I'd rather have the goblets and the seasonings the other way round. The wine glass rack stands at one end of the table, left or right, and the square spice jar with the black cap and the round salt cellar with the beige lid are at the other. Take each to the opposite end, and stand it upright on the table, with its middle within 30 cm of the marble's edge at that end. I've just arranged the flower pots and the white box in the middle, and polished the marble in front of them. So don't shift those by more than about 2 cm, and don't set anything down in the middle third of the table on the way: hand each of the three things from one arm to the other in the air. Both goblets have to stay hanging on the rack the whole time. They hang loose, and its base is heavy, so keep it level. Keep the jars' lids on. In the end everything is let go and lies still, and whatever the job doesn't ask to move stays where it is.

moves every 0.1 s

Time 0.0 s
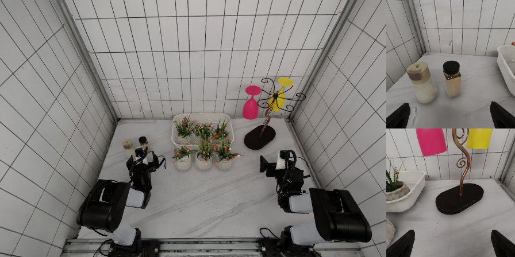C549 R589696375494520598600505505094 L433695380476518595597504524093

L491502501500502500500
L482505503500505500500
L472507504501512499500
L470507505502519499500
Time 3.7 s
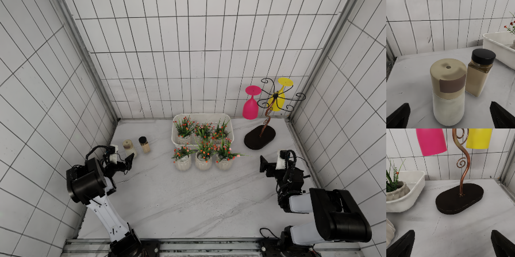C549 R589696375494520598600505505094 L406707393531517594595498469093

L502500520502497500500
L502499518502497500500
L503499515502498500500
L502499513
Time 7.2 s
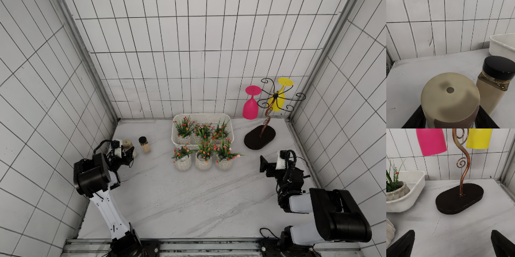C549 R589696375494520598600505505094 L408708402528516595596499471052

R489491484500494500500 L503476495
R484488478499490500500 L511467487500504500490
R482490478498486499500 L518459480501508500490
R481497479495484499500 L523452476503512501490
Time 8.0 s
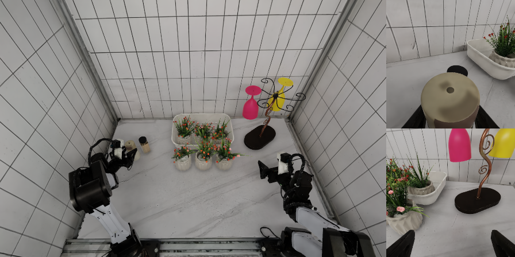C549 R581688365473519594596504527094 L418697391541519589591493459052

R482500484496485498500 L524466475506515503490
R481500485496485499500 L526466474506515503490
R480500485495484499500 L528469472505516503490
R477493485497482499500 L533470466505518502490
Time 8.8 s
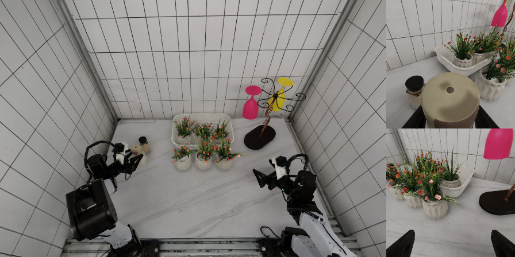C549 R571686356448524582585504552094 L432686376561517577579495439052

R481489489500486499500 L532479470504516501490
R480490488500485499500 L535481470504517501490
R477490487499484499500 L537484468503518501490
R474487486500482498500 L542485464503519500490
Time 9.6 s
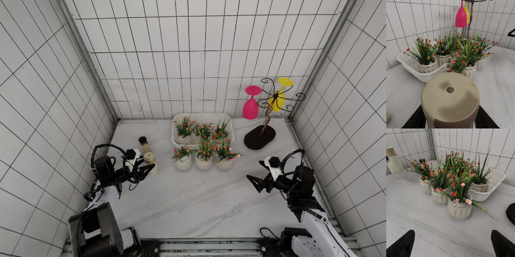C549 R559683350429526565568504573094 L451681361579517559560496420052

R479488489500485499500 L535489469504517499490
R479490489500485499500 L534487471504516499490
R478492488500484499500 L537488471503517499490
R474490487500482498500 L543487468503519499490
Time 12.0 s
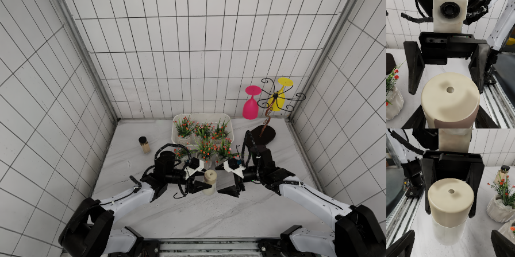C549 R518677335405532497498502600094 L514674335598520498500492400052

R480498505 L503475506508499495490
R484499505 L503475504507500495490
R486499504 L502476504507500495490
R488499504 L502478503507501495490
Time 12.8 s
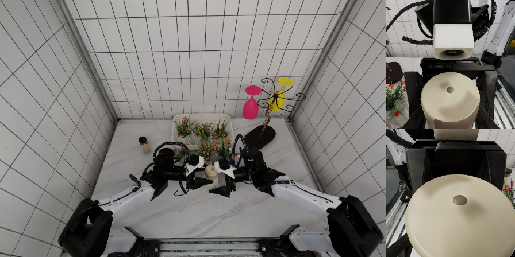C549 R511678336405532498499501600094 L514668337599516500500498400052

R495499502 L499498497
R497498501
R497498501 L500502498
R497499500 L500502499
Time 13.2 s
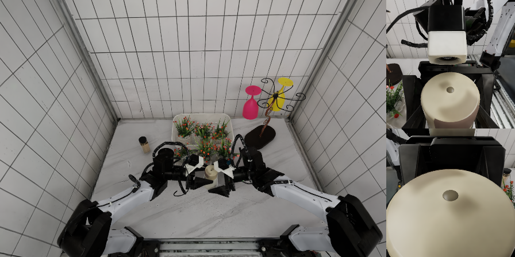C549 R510678336405532499499501600094 L514668336599515499500499400052

R497499500 L500502500
R498499500 L500502500
R499499501
R499498501
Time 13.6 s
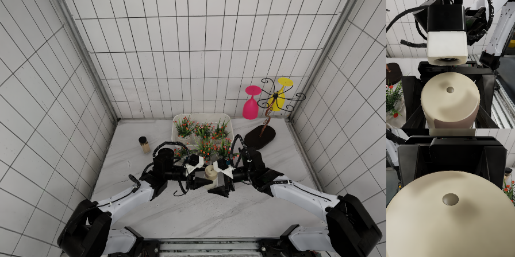C549 R510678336405532499499502600094 L514668336599516499500498400052

R499498501
R499498501
R499498501
R499498500
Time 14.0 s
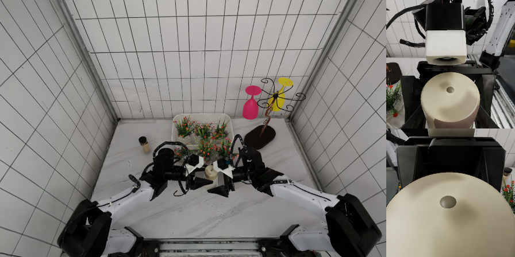C549 R510678336405532499499502600094 L514668336599516499500498400052

hold
hold
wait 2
R500499500500500500460
R500499500500500500460
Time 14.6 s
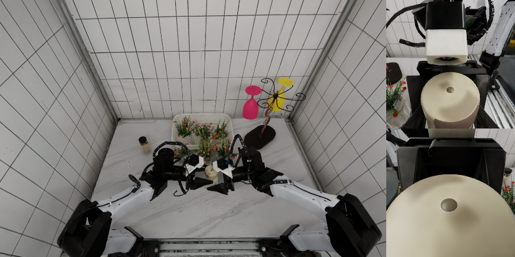C549 R510678336405532498499502600067 L514668336599516499500498400052

R501499500500500500460
R501499502501501500460
R501499502501501500460
R501500502501501500460
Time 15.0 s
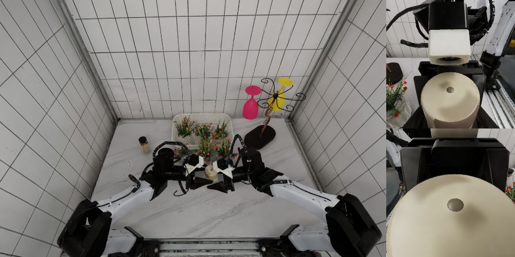C549 R509678336405532498499502600059 L514668336599516500500498400052

R501499502
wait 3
L500501500500500500540
L500501500500500500540
L500501500500500500536
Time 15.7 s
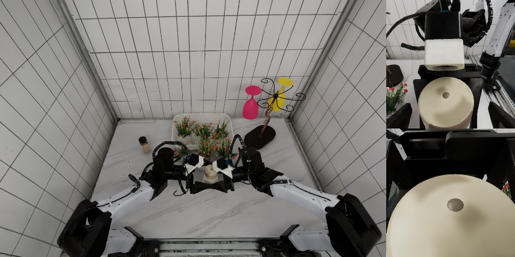C549 R510679337406533500501502600059 L514667336599514499499500400090

R499497498 L499505500
R499497497 L499506500
R499497497 L499506500
R499497497 L499506500
R499497497 L499506500
R499497498 L499506500
R500497498 L499506500
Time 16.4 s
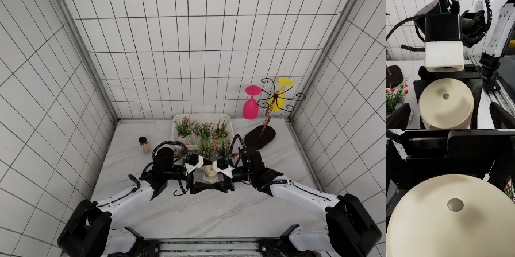C549 R510678336405533499500502600059 L514666336599514499499500400092

R512495500 L488504500
R524492502 L476502500
R536492508500505500490 L465500502499497501500
R541494510500509499490 L460497503500496500500
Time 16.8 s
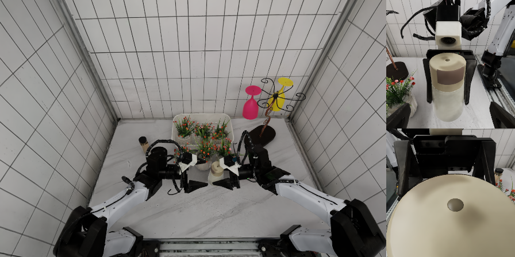C549 R517675340405530504504500600059 L507666338599515504504499400092

R542498510498510499490 L460499503499496500500
R528506503497506498490 L474502500
R528512505495508498490 L480504503498496501500
R531513508494511498490 L482505507498492501500
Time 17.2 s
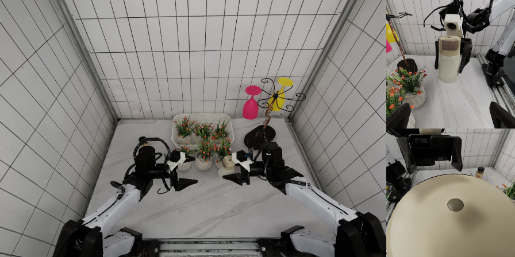C549 R527673344406530515515498599059 L498665341598515510511499401092

R537511511495514498490 L478504512499488501500
R541507516496517499490 L477503517499485500500
R539508516496516499490 L477503521499483500500
R538510516495516499490 L477503523499482500500
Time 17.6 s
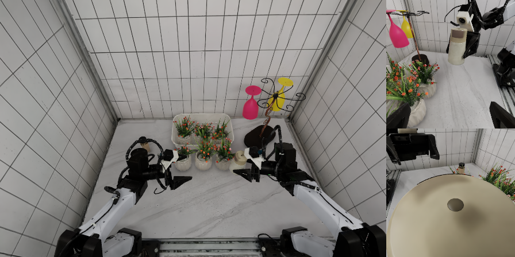C549 R540673351410529532533498594059 L491666345596515524525498403092

R539511516495516499490 L477501524500481500500
R539510516495517499490 L476498525501481500500
R538509516495517499490 L476498525501481500500
R538510517495517500490 L475498526501481500500
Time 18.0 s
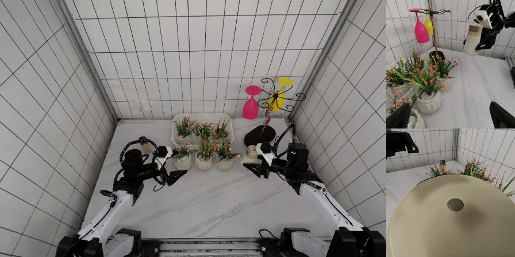C549 R553673358417529547549498587059 L484666352590516541541498409092

R539511518495518500490 L475499525501481499500
R540512520495519500490 L475499525501481499500
R541514521496519500490 L475498525501480499500
R541516523496520500490 L474497525502480500500
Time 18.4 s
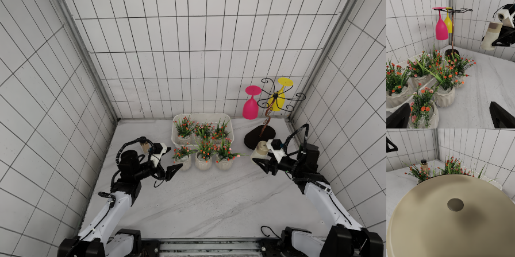C549 R565673363427529561564498577059 L478667358581517556557498418092

R541518523495520500490 L474496525502480500500
R541520524496520500490 L472497525502480500500
R543520525496521500490 L472497526502479499500
R543521524497521500490 L472497526502479499500
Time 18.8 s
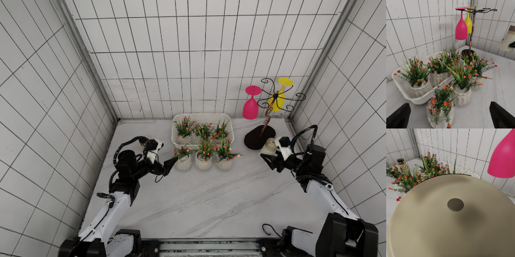C549 R576677369437530571575500566059 L472666364571517568569498428092

R543523524497521501490 L472498526502479499500
R542524523498522500490 L471499527501479500500
R542525523499522500490 L470500527501479500500
R542526523499522500490 L469498527501479500500
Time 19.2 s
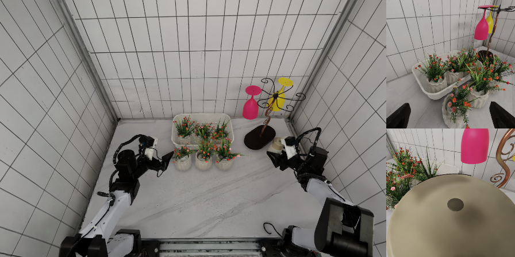C549 R588684376453532582587502550059 L464668371556518580582498443092

R543526523500523500490 L469495528502479499500
R543525522500523499490 L470492528503479499500
R542527521501523499490 L469489528504479499500
R542527520502524499490 L469487528506478500500
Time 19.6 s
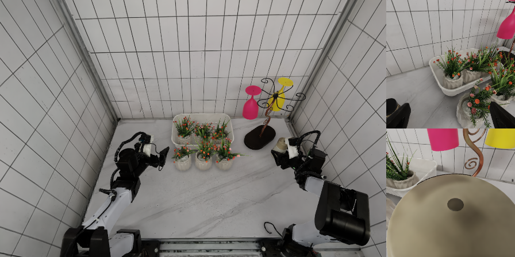C549 R599693383468534589594503533059 L457671377541521589591498459092

R541529519502524499490 L469486528506479500500
R540530517502524499490 L469489528506479500500
R539529517503524498490 L470490527506479500500
R539529516503524498490 L471491526506479500500
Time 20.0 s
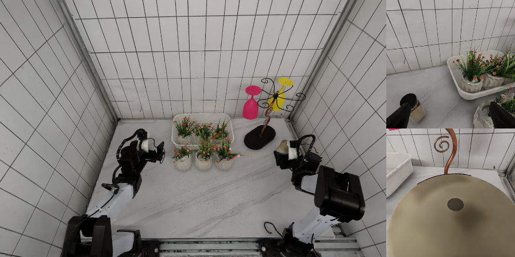C549 R608705388485536592599503515059 L449673384523522595597500476092

R532533512504519498490 L473493525506479499500
R526534508504515498490 L474495524507479499500
R521535507505511497490 L476497522507480499500
R517521505505508497490 L481493517507484499500
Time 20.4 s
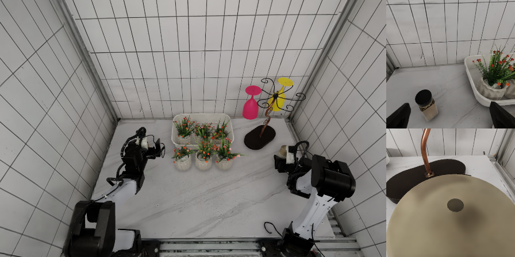C549 R612718389493537593600504506059 L443677389507523597600501492092

R514507505506506497490 L479498518507481500500
R511506500501506499490 L478505520508477500500
R510507499499506500490 L478517520507473500500
R509507498499506500490 L478523517507471499500
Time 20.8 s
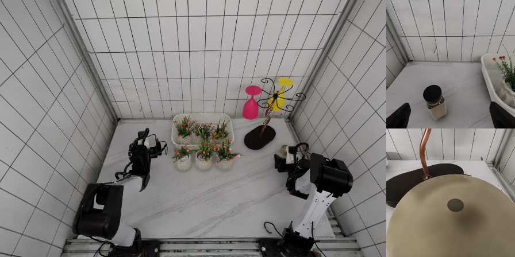C549 R613718391494532595600501506059 L439686394487524596599503513092

R509507498499506500490 L479518512508470499500
R509506498499506500490 L481513509510471499500
R508506498498505500490 L484504507511475499500
R506507498498504500490 L486502505510480499500
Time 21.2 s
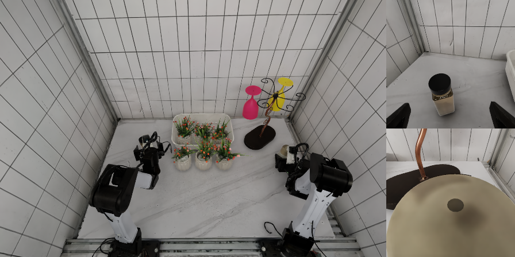C549 R615718391498531595600500502059 L436696396465522591594506534092

R503507498498502500490 L488501503509483499500
R502506498 L491503502508487498500
R501506498497501501490 L494504502506489498500
R500507498497500501490 L495504502505491499500
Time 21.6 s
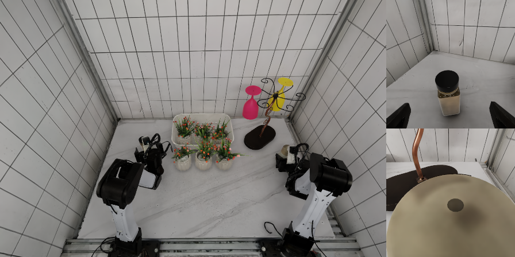C549 R616718391499530595600500501059 L434699396455519587589505545092

R500507498497500501490 L497503503505492499500
R499506498497500501490 L497504503505493499500
R499506498497500501490 L498506502504494499500
R499506498497500501490 L498506502504494499500
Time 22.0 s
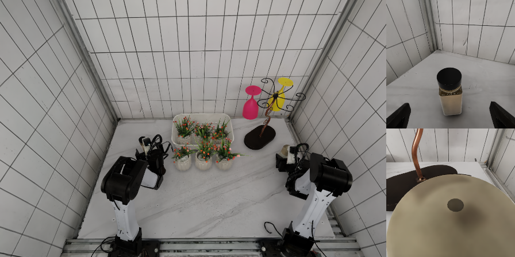C549 R616718391499530595600500501059 L433701396451518585587504549092

R499506498 L498503502504495499500
R499506497 L499500502504496499500
R499506497 L499498502503497499500
R499506497 L499498502503497499500
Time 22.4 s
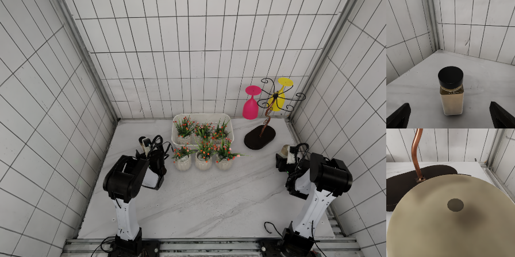C549 R616718391499530595600500501059 L433702396449517584586504551092

R499506497 L500499502502498499500
R499506497 L500499502502498499500
R499506497 L500500502
R499506497
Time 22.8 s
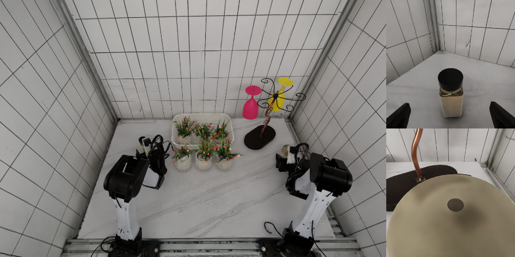C549 R616718391499530595600500501059 L433701397448516584585502552092

R499506497
R499506497
R499506497
R499506497
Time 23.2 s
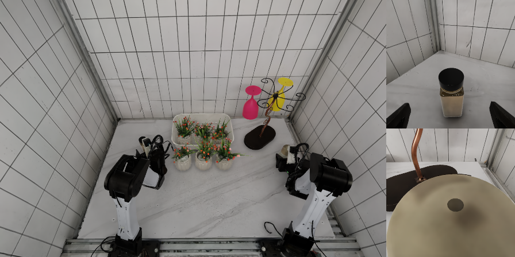C549 R616718391499530595600500501059 L433701397448516584585502553092

R499503497498500501535 L496505507500500500486
R499499497498500501535 L492511514500500500486
R499498497498500501530 L485516524500500500491
R498489501 L479517531
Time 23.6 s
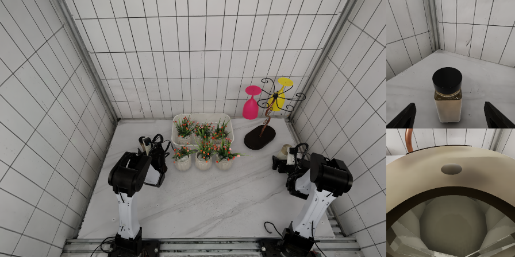C549 R616722390499536593600503500092 L431705402447516583584501554079

R498486502504499498500 L478514531
R498481497505499498500 L487507521
R498477491505499498500 L496503510499503501500
R498470485506498498500 L500500503499503501500
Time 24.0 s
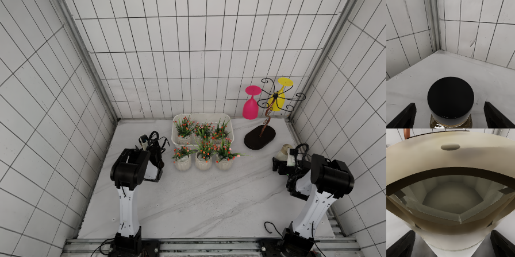C549 R616723388500539592600504499092 L426708408446516583584500555079

R499463484508498497500 L500500502499503501500
R498453484509497496500 L500500501499502501500
R495449484508496497500
R494450487508495497500
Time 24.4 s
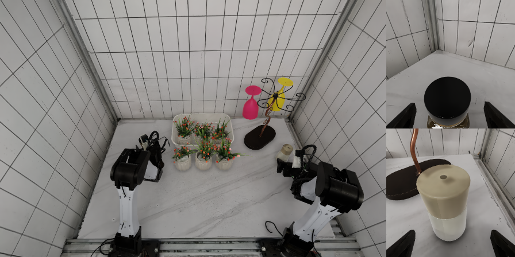C549 R618712380503537593600503496092 L427708408447516583585500553079

R493456493507495497500
R492467497504495498500 L498500500
R491473499503495499500
R492473501504495499500
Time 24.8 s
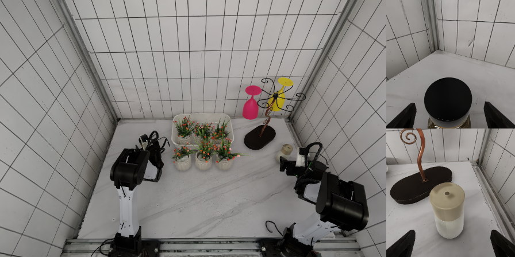C549 R617705378502538593600503496092 L426708408447516584585501553079

R494471504506496498500
R496470506507496497500
R497468508508496497500
R497466508508496496500
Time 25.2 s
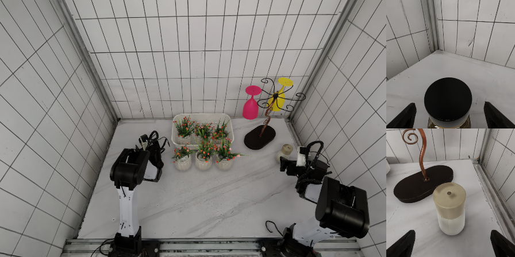C549 R616704377502540592600504496092 L426708408447516584585501553079

R497465508509496496500
R497466508509496496500
R497470508509496496500
R497472509509496496500
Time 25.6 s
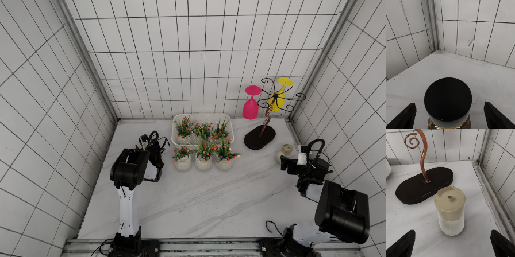C549 R616702377502541591600504496092 L426708408447516584585501553079

R497473509510496496500
R498472509510496496500
R498471510510496496500
R498471509510496496500
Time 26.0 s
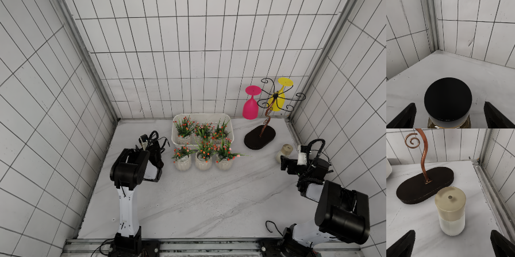C549 R616702377501541591600505497092 L426708408447516584585501553079

R498473509510496496500
R498481506508497496500
R499489504505498497500
R500494502503499498500
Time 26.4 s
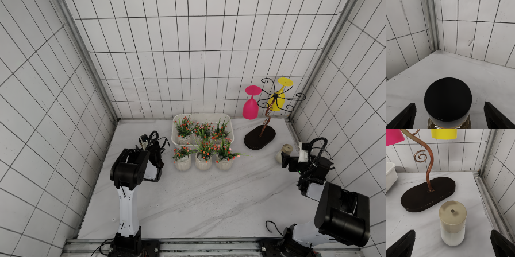C549 R616695379499533594600501500092 L426708408447516584585501553079

R500498501
hold
hold
R500502499
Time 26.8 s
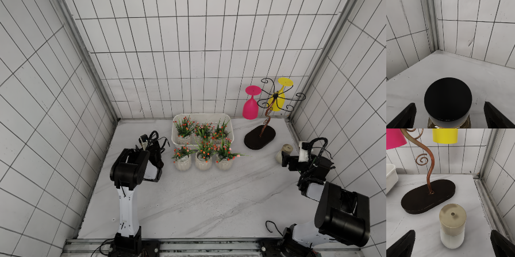C549 R616694379499531595600500501092 L426708408447516584585501553079

R500503499
R500503499
R500503499
R500503499
R500503499
R500503499
R500503499
R500503499
R500503499
R501503499
R500503499
R500503499 L500500500500500500460
R500503499 L500500500500500500460
R500503499 L500500500500501500460
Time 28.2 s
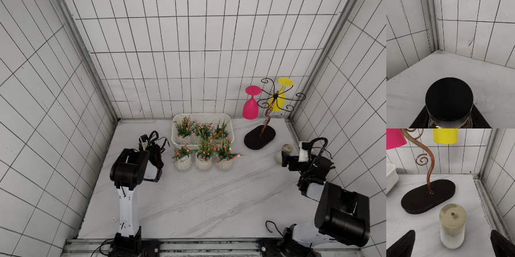C549 R616694379499531595600500501092 L426708408447516584585501553041

R500502499 L500500500500500500460
R500502499 L500500500500500500460
R500502499 L500500500500500500460
hold
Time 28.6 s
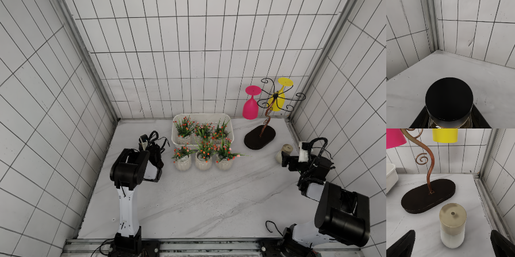C549 R616695379499532595600501501092 L426708408448516584585501553041

hold
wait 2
R493499497500499500486 L500488499
R486497494500498500486 L500476499
R477494490500494500492 L500461497500506500490
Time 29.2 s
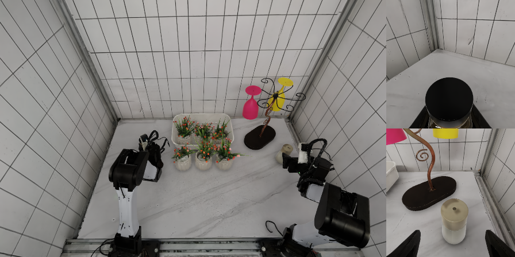C549 R614696377499534594600501501079 L427707408449518584585503552041

R472488489501489500500 L501448497502512500490
R473488491501488500500 L501448498504513500490
R467491489501484500500 L505448498504518500490
R461493486500481501500 L511452496502522501490
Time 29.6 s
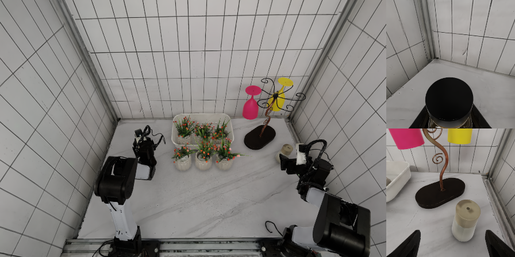C549 R608693374490532594599501510079 L425693405459518589591501541041

R466495489500484501500 L512464496501519501490
R465492488500482500500 L515461493502521501490
R462493487500481500500 L519460490502524501490
R467494488500483501500 L517468490502520501490
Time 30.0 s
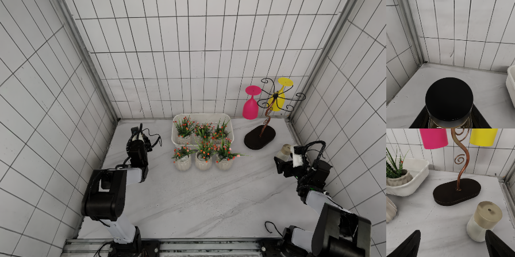C549 R600690371477532592597500525079 L427684401476520595597501524041

R464493486500482501500 L521463486504521500490
R463494485499480501500 L527464482504524500490
R467494487500483501500 L523472484503520501490
R465492486500482501500 L525470481504522501490
